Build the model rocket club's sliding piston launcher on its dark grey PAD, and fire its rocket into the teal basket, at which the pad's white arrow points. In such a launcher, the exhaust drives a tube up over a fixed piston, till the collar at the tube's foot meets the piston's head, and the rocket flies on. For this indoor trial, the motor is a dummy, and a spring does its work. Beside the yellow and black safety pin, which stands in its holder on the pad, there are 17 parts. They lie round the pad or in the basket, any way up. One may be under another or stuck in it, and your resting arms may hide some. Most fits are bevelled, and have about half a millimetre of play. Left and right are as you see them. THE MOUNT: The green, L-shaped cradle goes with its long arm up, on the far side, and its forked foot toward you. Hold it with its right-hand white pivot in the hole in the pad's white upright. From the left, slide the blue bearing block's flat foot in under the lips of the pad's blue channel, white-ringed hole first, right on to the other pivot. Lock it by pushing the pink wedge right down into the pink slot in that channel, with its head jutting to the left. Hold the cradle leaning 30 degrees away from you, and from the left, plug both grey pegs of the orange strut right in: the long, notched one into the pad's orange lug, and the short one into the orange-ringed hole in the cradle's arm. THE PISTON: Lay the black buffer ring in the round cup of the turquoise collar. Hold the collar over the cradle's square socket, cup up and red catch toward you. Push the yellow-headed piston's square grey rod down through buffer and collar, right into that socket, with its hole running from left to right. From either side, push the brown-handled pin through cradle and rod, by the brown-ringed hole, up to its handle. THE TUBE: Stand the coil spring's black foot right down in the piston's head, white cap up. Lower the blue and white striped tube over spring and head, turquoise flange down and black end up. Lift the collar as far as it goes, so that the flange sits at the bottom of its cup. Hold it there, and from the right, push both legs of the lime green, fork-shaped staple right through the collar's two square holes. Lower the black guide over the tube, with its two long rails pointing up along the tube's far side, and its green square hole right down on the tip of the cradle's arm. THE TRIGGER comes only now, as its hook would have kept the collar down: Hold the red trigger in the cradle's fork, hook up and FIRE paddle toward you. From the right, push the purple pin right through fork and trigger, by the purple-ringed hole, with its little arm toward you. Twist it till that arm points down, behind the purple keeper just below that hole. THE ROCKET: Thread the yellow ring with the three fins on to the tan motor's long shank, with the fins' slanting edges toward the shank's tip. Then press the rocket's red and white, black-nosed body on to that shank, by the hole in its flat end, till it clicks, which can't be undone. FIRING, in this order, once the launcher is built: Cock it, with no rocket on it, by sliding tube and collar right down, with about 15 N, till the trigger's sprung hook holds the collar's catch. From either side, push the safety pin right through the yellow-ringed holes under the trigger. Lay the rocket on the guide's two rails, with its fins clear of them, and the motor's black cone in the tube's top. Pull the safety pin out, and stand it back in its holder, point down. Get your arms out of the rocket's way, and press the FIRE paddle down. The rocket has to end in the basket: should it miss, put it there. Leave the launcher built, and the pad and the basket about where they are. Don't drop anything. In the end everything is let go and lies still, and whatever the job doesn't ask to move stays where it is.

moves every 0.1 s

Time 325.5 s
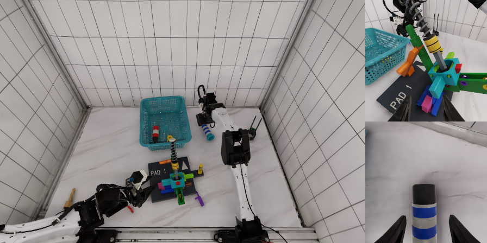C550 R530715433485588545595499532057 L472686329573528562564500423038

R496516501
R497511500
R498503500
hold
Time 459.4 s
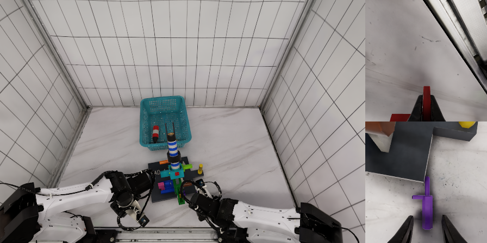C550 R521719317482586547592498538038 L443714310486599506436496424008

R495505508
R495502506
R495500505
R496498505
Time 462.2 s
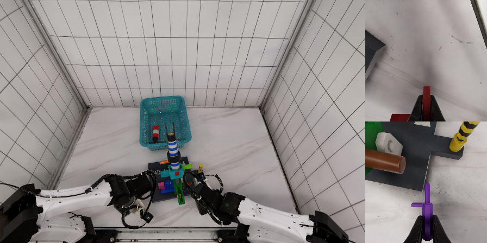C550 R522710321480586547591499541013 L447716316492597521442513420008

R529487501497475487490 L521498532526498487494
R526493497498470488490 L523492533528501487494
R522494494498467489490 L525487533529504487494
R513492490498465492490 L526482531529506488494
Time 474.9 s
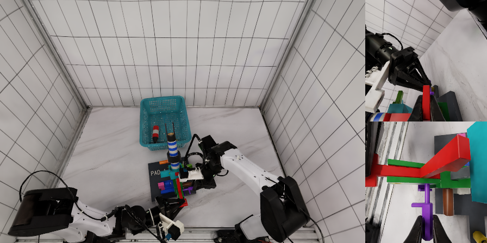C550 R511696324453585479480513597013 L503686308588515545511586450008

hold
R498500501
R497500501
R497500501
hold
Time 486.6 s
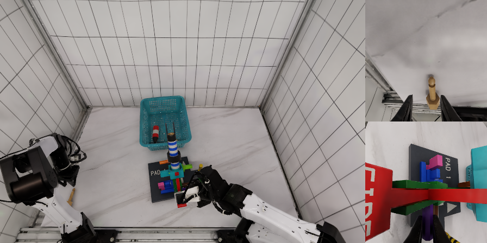C550 R504696322441572536484446583013 L371714333496594467600503498034

L504496487496494498500
L504496487496494498500
L505496488496495498500
L505495490496496498500
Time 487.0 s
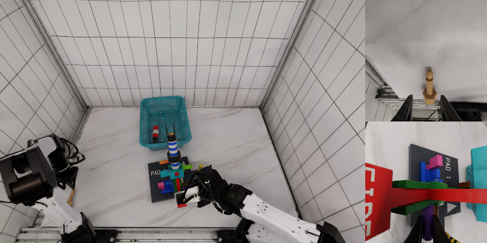C550 R504696322441572536484446583013 L372714330500593463600501503034

L504495490497496499500
L504495490497495499500
L503496492498496499500
L502496495
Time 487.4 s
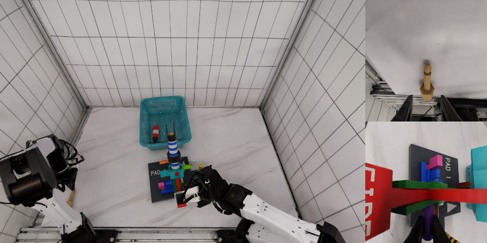C550 R504696322441572536484446583013 L373713327503592460600500507034

L502498497
L501498498
L501498499
L501498499
L501498499
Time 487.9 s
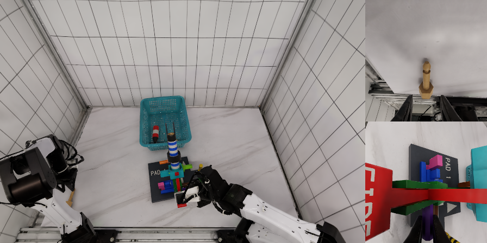C550 R504696322441572536484446583013 L373712327503592460600500508034

hold
hold
hold
hold
R500499500500500500514
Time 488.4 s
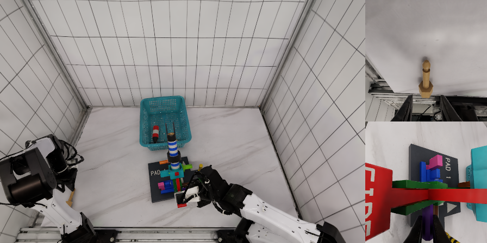C550 R504696322441572536484446583014 L373712327503592460600500508034

R500499500500500500510
R500499500492500498507
R501502499484500495500
R502504498477499493500 L500507498
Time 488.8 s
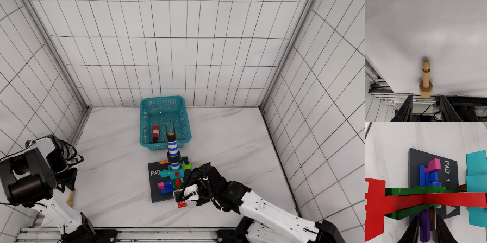C550 R503695323441575531483451585022 L373712326503591460600500508034

R504504497473500493500 L499513495
R505504496473500493500 L499518494
R505503495474500494500 L496519497
R505503495480500495500 L494515501503502501500
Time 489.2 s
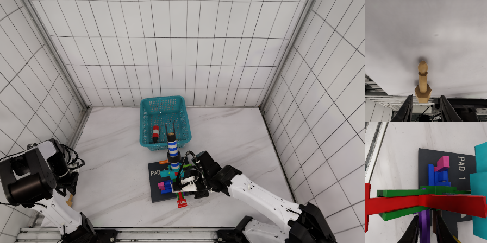C550 R503695323446583511481475595022 L375716323505591458600499510034

R506502495482500496500 L494514502503502502500
R506502495484500496500 L494514502502503501500
R506502495483500495500 L495514501502502501500
R505502495484500495500 L495513501
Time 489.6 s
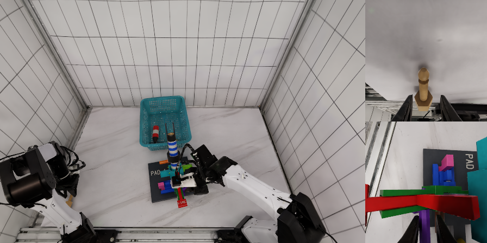C550 R503695324448585500481488597022 L374719322505591459600499510034

R505502494481500495500 L496514500
R506502494478500495500 L496514501
R506502494480500495500 L495512501
R506501494486500497500 L495510502
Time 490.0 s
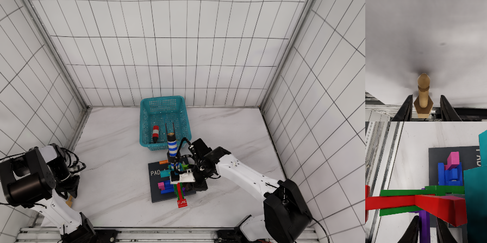C550 R503696324451586486480504598022 L374721322504592460600500510034

R506501494491500498500 L496508502
R506501494493500498500 L497507502
R506501494494500498500 L497507501
R506501494494500498500 L497507501
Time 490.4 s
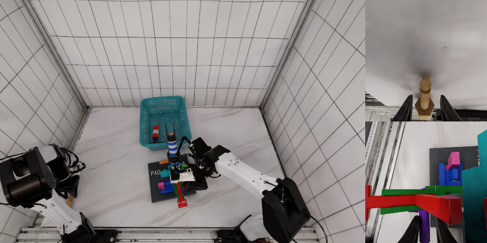C550 R503695324451586485480506598022 L374721322504592461600500509034

R505502494494500498500 L498506500
R504502494495500498500 L498505500
R503502494496500498500 L499502499
R502501496
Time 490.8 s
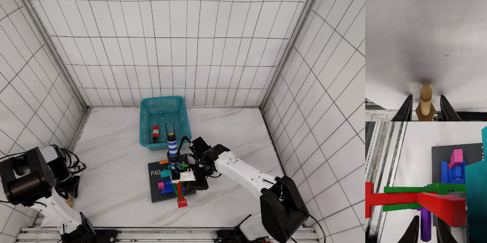C550 R504695323452586482480510598022 L374723323504592461600499508034

R501500497
hold
hold
hold
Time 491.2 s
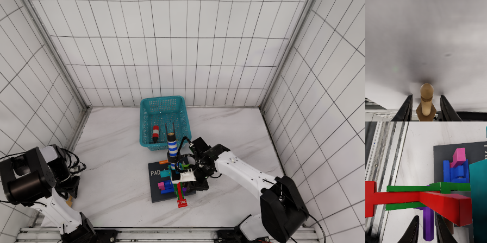C550 R504695322453586481480511597022 L373723322504592461600499508034

R499500501501500500483 L500500500499500500467
R499500501501500500483 L500500500500500500467
R500500500500500500492 L500500500500500500486
R500500501500500500493 L500500500500500500491
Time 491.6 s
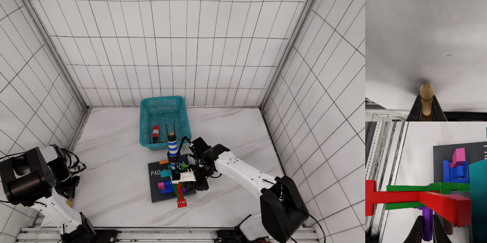C550 R504695323453586481480511597013 L373723322504592461600499508011

R500500501500500500493 L500500500500500500491
L500500500500500500491
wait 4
R499500500507500502490
R498499500513500503490
R500500499519501504490
R500499500522501504490
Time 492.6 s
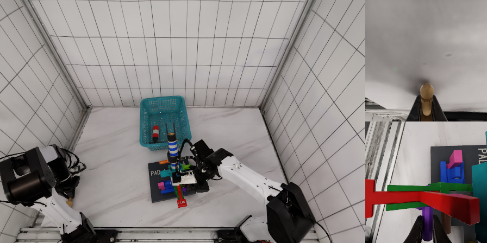C550 R504695322451586491480499598013 L373723322504592461600499508011

R500499501522501504490
R499499501522501504490
R499500500522502505490
R499500501522502505490
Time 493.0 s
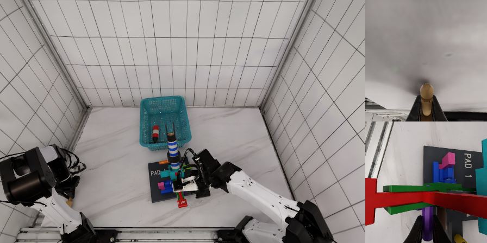C550 R504696322447584510480476595013 L373723322504592461600499508011

R499500501515502504490
R499500501508502502490
R499500501504502502490
R499500501503501501490
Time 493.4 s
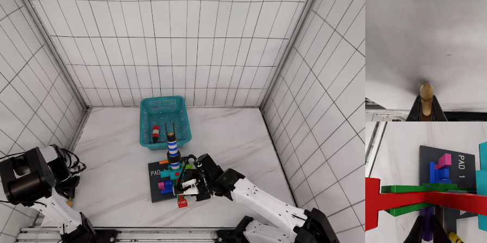C550 R504696322446583517480468593013 L373723322504592461600499508011

R499500501503501501490
R499500500501501501514 L501485500
R500500500499500500514 L501470501
R500500500499500500512 L501468501
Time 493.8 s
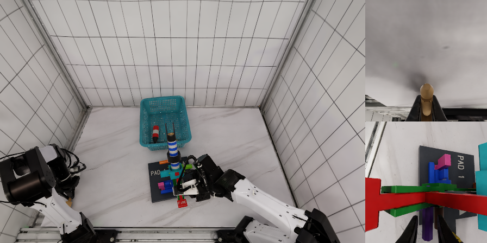C550 R504696322446582518480467592026 L374721322504591459600499508011

R506491498 L509465513506497498490
R512481496 L519467521509495494490
R515477496 L524471523510494492490
R508465494502497501509 L530473528512493489490
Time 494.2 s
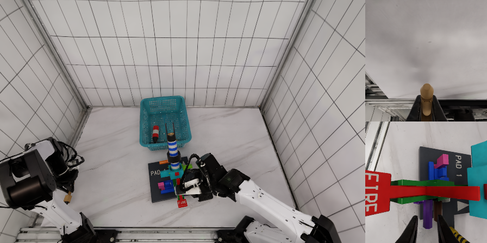C550 R506691321445582518481467592028 L376713327508593465599495510011

R502461491503495500509 L535473529513491488490
R499461489503494500505 L535474529513491487490
R492462497505497501507 L536472530513490487490
R487466506506500502507 L536471530513489487490
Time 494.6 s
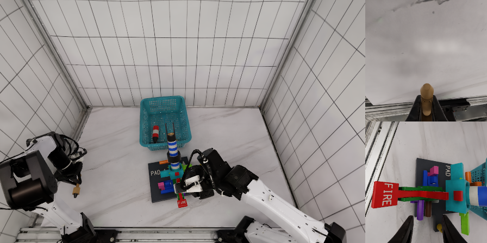C550 R504678320441579520479461590039 L385708335520595475597483515011

R482467513506503503500 L536469531513489487490
R479469521506507505507 L536467531513488487490
R476469526506509507507 L534466530513487487490
R473467530507511509500 L534465530512486487490
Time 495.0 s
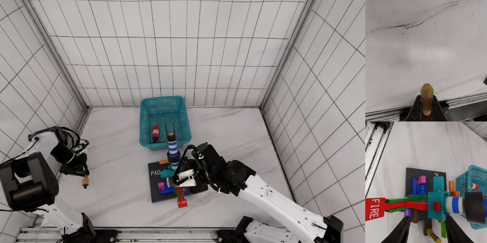C550 R498671323439575525482457588047 L392703342531594486594473521011

R480474525506509507500 L526472522510489490490
R473467530507511511507 L528466526510487488490
R467461535507513514507 L532461531511484486490
R456452541508515518508 L537452537513481484490
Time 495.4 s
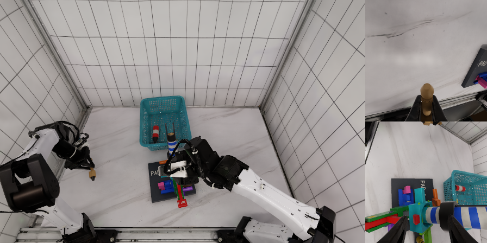C550 R489663331435568534495451587055 L400696349541591497587461530011

R452447544508517521500 L540447538513479482490
R452446543506517524500 L540444536512478481490
R453446542505518525500 L539442536511478479490
R455448539503518527500 L538441534510478478490
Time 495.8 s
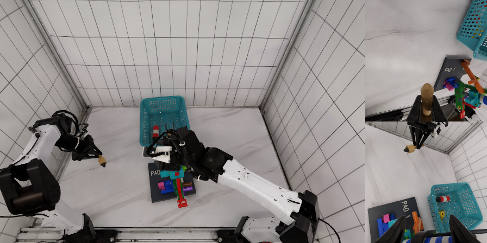C550 R474651341429554546516449585058 L410684358553584513573447543011

R455450536501517527500 L537438532509479477490
R459456531499515526500 L535438528507481477490
R463461529497514525500 L534437524507483477490
R472469523498512522500 L529445519506487480490
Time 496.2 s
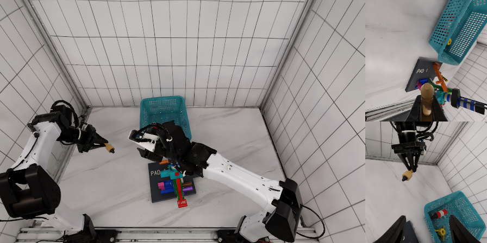C550 R461643348425540553535457583058 L419672365564573525553435554011

R474475521496511521500 L529445514506489480490
R475480519494510519500 L528444512505491480490
R475482519494509518500 L527444511506493481490
R483484516496508514500 L521452509507495485490
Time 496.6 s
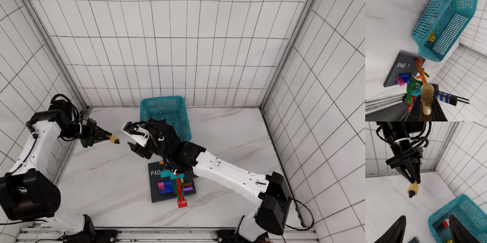C550 R454641352424534555546469583058 L425662368571564530538430560011

R486485513497507513500 L519456506507497487490
R488485512498506512500 L518459503506498488490
R487485512498506511500 L518459503507499488490
R488488512498505510500 L517460502507499489490
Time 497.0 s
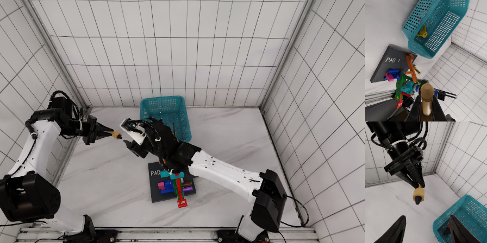C550 R451640353423530556551477583058 L428658368575558532529428563011

R489489511499505509500 L515462501508500490490
R491489510499505508500 L514463502508500491490
R491489510500504507500 L513464502509501492490
R492489510500504507500 L513465501509501492490
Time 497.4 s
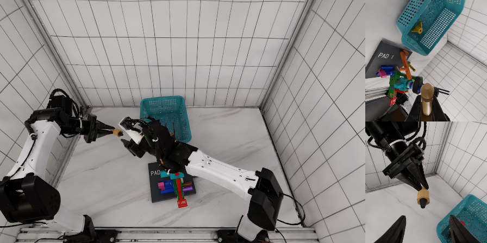C550 R448640354423529557554482582058 L430654369577555533524428565011

R492489510500504507500 L513465501509501492490
R493489510500504506500 L512467500509501493490
R494489509501504505500 L510469500509502495490
R496489508502504504500 L509472500510502496490
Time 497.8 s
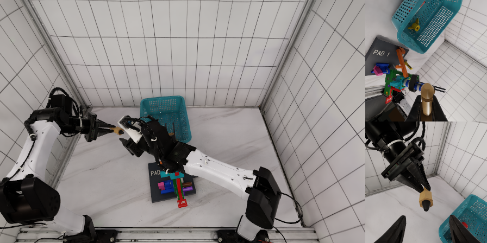C550 R447640354423528557555485582058 L432652369578553534521427565011

R497490508502503504500 L508473500510502496490
R497491508503503504500 L508475499509502496490
R497491508503503503500 L508476499509502496490
R498492508502503503500 L507479499508502497490
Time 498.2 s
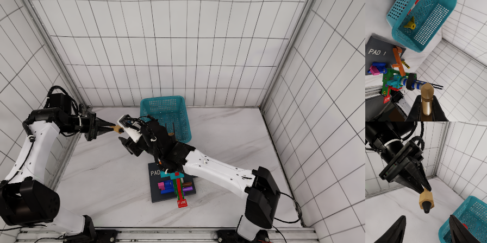C550 R447639355423526558556485581058 L433648369579550535520424562011

R499494506501502502500 L504485501506502498490
R500497503 L502492502503501499490
L500499502
L500503501
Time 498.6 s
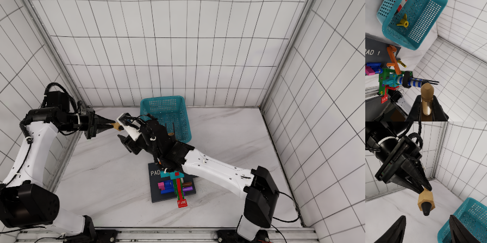C550 R446638356423524559557485580058 L434645369581546537519421558011

L499503501
L499504501
L499504501
L499503501
L499504501
L499503501
L499503501
L499503501
L499502500
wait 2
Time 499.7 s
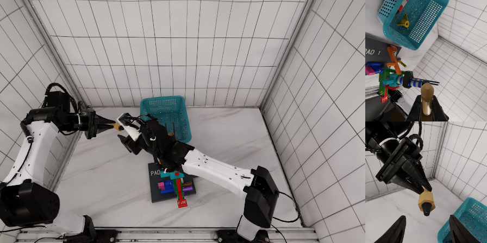C550 R446638356423524559558485580058 L434645369581547536519422559011

hold
hold
R495502503506498495500
R491503506511496490500
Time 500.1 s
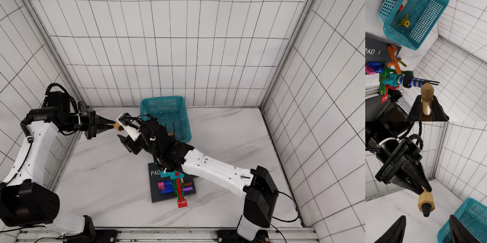C550 R445638357423524559557483580058 L434645369581547536519422559011

R487504509516495486500
R486505509518494483500
R491504506514495486500
R493504505509497491500
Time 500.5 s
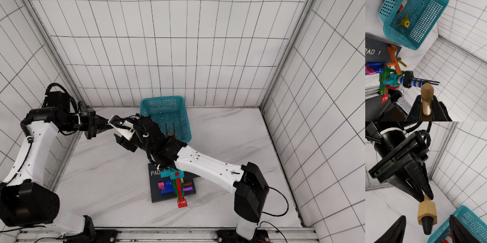C550 R441639359424525559551466579058 L434645369581547536519422559011

R495504504505498494500
R494503505503498496500
R493504506502499497500
R495504505502499498500
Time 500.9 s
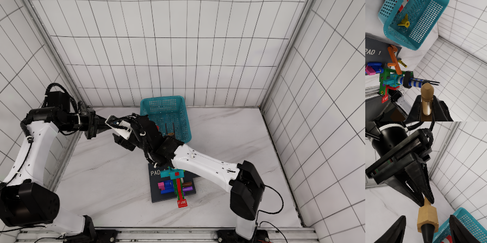C550 R439640361424526559549463579058 L434645369581547536519422559011

R495504505
R495503505
R495500505
R497499503
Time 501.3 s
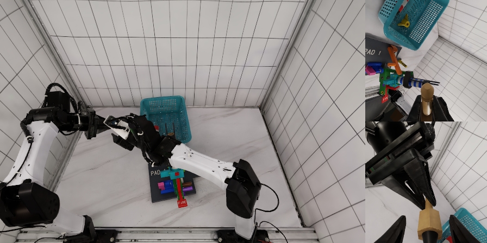C550 R437641362424526559549463579058 L434645369581547536519422559011

R499498502
R501498501
R501498501
R500498501
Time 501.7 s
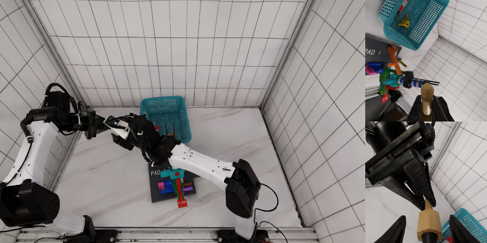C550 R437641362424526559548462579058 L434645369581547536519422559011

R500498501
R500498500
hold
hold
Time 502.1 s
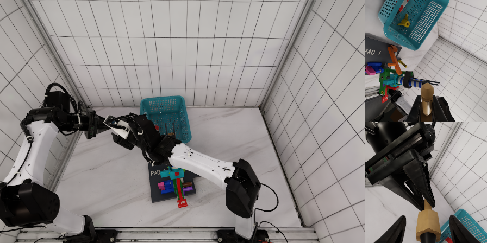C550 R437641362424526559548461579058 L434645369581547536519422559011

R500499500500500500460
R500499500500500500460
R500499500500500500474
R500500500500500500489
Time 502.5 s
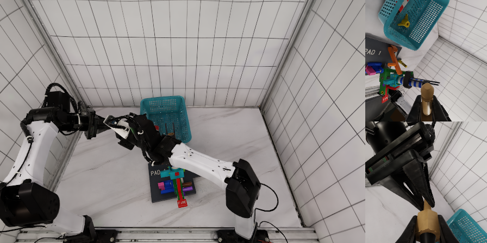C550 R437641362424526559548461579026 L434645369580547536519422559011

R500500500500500500489
R500500500500500500489
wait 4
L501501498499500499524
L502501497498501499524
L493495493498501499519
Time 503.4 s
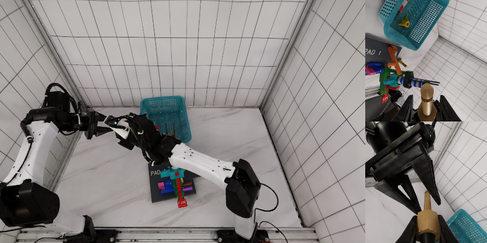C550 R437641362424526559548461579026 L434645369580547536519422559033

L483490490499502500500
L487495499504505505500
L495506508508509510500
L506517515510513513505
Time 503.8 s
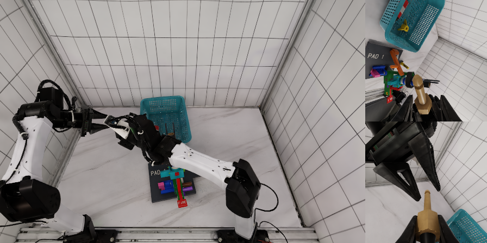C550 R437641362424526559548461579026 L430642370579549536526419553035

L508521520512514516505
L507521524514514518500
L506520526516513519500
R507488494498499504490 L506519526516512518500
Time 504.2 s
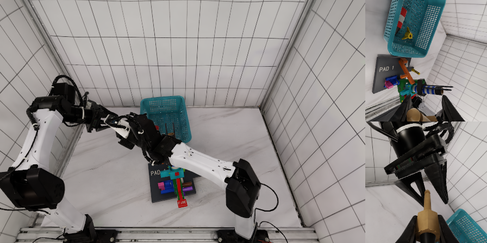C550 R437641363424526560548461578026 L433648376576557531545419538038

R513477486497498507490 L506518525515511517500
R519467482496498510490 L505517524514510515500
R530458484497499509490 L506518524513510515506
R537454489498499507490 L507520524512510515506
